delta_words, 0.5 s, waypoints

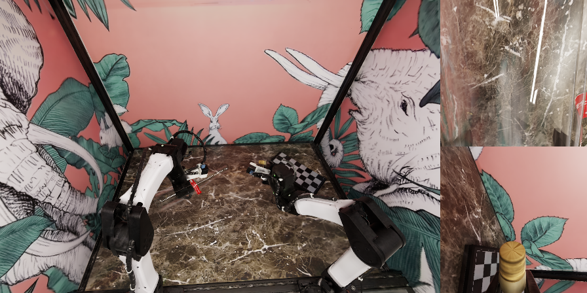R 216 675 546, -6 26 96, 27 -92 27, 21. L -145 683 418, 14 99 5, 40 -1 -91, 73. Camera 850, 0 72 70, 100 0 0

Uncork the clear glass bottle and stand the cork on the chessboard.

R right 119 down 41 away 41 tipnear 8 cw 12 tipleft 50 close 6 L right 4 up 31 away 16 tipaway 19 ccw 12 tipright 19 close 41
